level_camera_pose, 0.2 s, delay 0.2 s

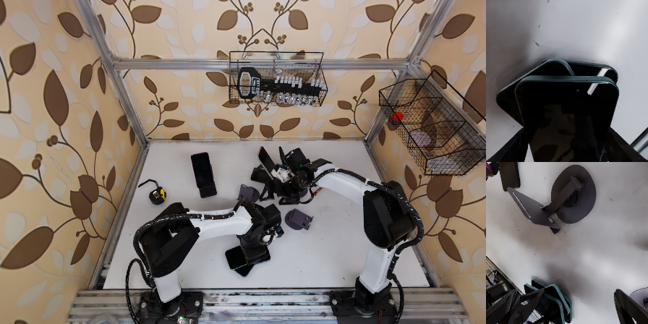R 109 787 489, -58 81 2, 80 57 17, 93. L 27 847 320, 2 100 0, 37 -1 -93, 71. Camera 885, 0 76 65, 100 0 0
R527697372442581502580557517093 L507712330502600500537499407071

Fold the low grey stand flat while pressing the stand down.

L508712330504600499536497407029
